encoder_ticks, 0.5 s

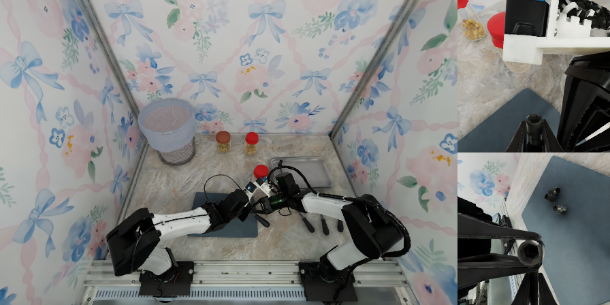R joints 29 91 39 -2 -57 18, 215 -27 104, -12 89 -44, 44 -35 -83, 10. L joints -57 83 42 2 -14 -5, 246 -6 123, 59 -51 -63, -68 -73 -6, 15. Camera -117 74 901, 63 0 -78, 0 -100 1
2372,3083,2495,2028,1401,2249,10,1400,2987,2522,2070,1890,1986,15

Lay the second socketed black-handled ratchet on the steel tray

2372,3077,2491,2034,1406,2257,0,1395,2992,2507,1993,1894,1988,0
